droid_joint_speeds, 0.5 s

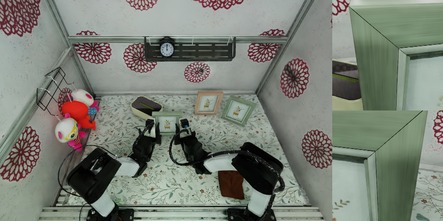R joints 50 106 45 54 35 4, 381 -6 163, 97 24 -10, 24 -97 2, 26. L joints -35 95 28 61 -22 -3, 383 116 166, 97 -22 -7, -22 -98 1, 26. Camera -124 59 886, 64 0 -77, 0 -100 -1

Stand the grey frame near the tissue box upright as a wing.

[0.00, 0.01, 0.01, -0.01, 0.00, -0.01, 1.00, 0.00, 0.00, 0.01, 0.01, 0.00, -0.01, 0.52]
